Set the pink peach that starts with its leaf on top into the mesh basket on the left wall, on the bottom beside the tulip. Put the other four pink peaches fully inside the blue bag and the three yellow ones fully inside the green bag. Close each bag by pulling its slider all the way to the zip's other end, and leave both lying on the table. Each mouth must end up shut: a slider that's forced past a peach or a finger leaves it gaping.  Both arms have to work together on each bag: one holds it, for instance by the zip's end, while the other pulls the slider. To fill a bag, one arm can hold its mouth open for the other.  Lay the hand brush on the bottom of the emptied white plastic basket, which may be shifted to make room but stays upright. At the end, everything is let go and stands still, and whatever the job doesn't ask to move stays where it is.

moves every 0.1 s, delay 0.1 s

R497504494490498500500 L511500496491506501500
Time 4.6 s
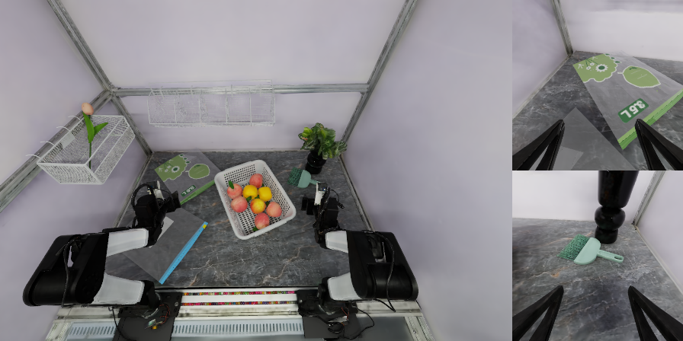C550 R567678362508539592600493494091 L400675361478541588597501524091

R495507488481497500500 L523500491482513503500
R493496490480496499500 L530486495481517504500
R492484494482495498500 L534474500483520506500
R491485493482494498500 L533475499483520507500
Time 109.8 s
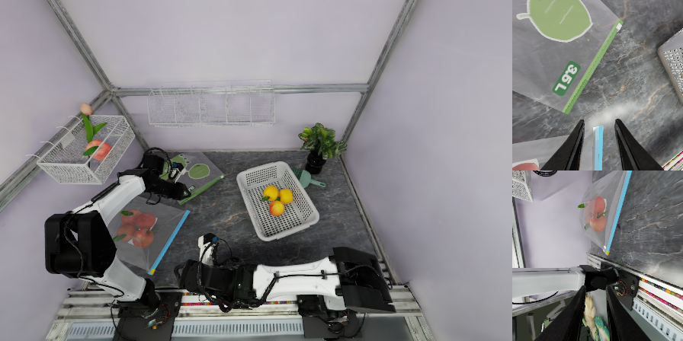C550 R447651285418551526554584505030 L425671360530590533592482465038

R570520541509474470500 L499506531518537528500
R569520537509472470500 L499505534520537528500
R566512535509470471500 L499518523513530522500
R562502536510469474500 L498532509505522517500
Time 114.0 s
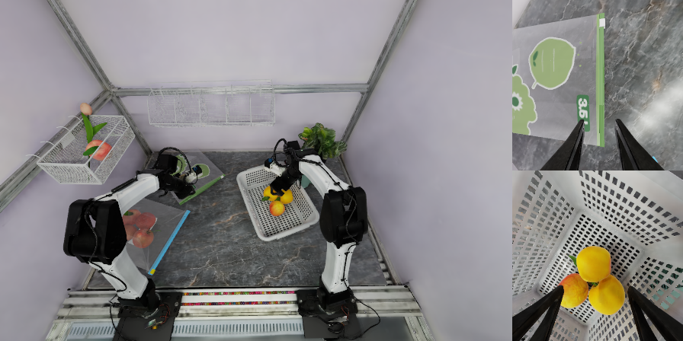C550 R523673367466593514559510580090 L425681371519589541567519428038

R484537509 L508529518500500500500
R488539507501501500500 L507523514
R490538506500501499500 L506515512
R495526506 L504508511
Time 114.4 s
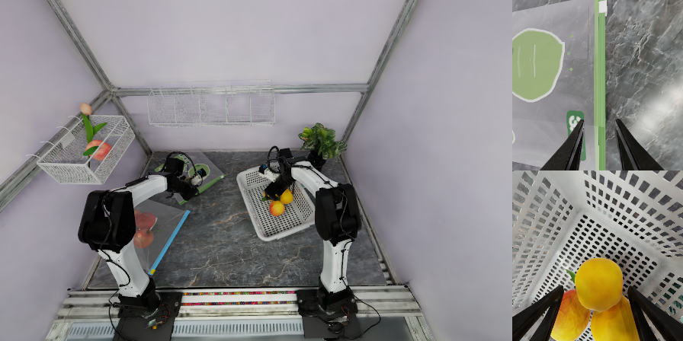C550 R519684367465593513559511580090 L427691374519590538567517427038

R497514505 L504506511
R500505504502501499495 L502505508501500501495
R502503504502501499495 L501503506500500501495
R502503503501501499491 L501500505501500501491
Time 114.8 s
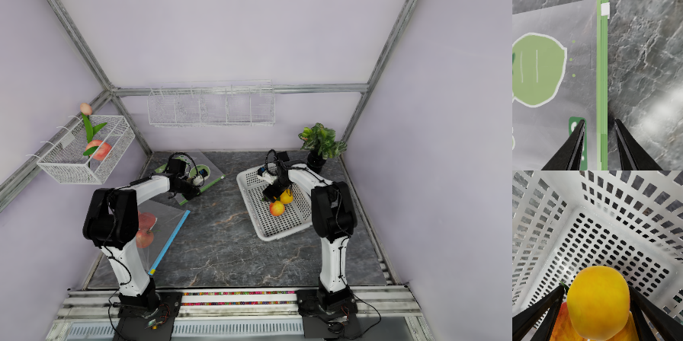C550 R517687367465593513559511580086 L428693376519590540567517428034

R502503502501501499491 L501499503501500501491
R502503502501500499491 L501500502500500501491
R502503501501500499491 L500500502500500501491
R502503500500500499491 L500500502500500501491
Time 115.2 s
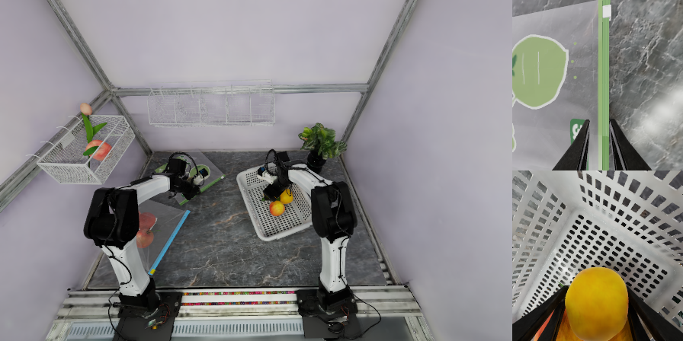C550 R517688368465593514559511580073 L428692377519589540567518428022

R502502500500500499491 L500500501500500501491
R502501500500500499491 L500501499500500501495
R502501500500500499491 L500501499500500501495
R501501500500500499491 L499501499499500500495
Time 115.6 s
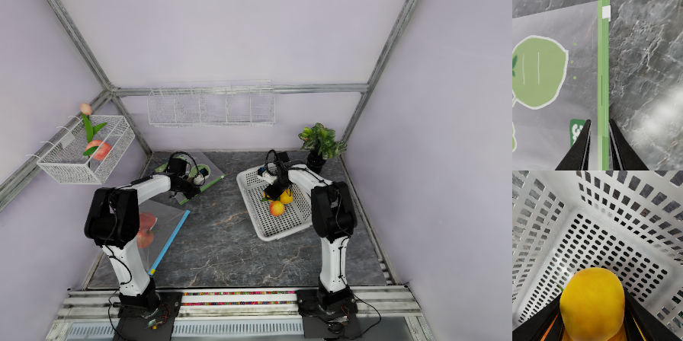C550 R518688368466593514559510580063 L428692377519589541567519428021

R501501500500500499491 L499501499499500500506
R501501500500500500491
R501501500500500500495
R500500499500500500495
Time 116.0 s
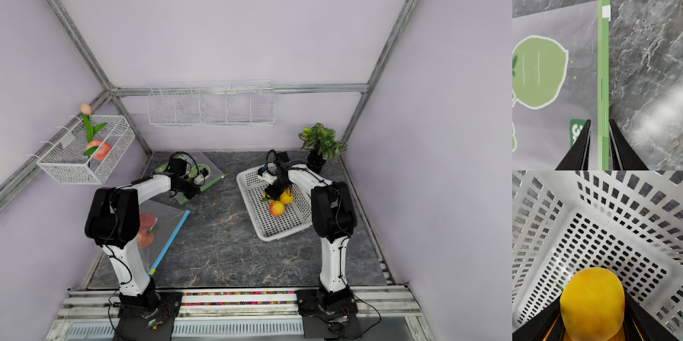C550 R518688368466593514560510580061 L428692377519590540567519428021

R500500499500500500495
R500500499500500500506
hold
hold
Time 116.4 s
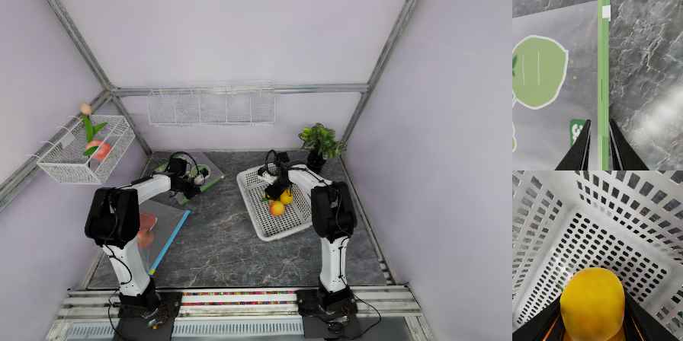C550 R518688368466593514560510580061 L428692377519590540567519428021

hold
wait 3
R508475488495500499500 L501487495498501500500
R517451476491500498500 L501473490495501500500
R519424485496500499500 L501459491496501499500
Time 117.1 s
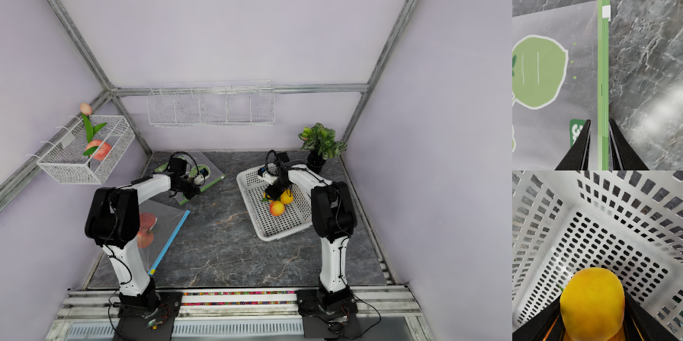C550 R519687365467594510560513579061 L428691376518591537567517427021

R518403499506500502500 L502449492498501498500
R504402512516500507500 L504446493498501495500
R490413515520500510500 L506447494498500492500
R469439508520500514500 L506454495496499490500
